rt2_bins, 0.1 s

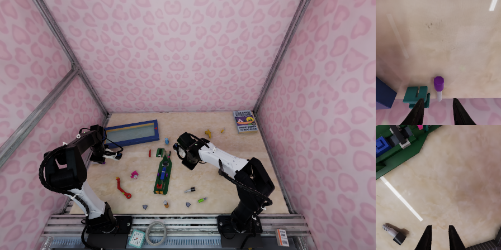R 277 -78 103, 23 14 -96, 80 -59 11, 22. L 324 442 54, 1 28 -96, -100 2 0, 38. Camera -114 -80 884, 64 1 -77, 0 -100 -2

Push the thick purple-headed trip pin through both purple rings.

0 133 128 125 132 134 120 196 128 128 128 128 128 128 156
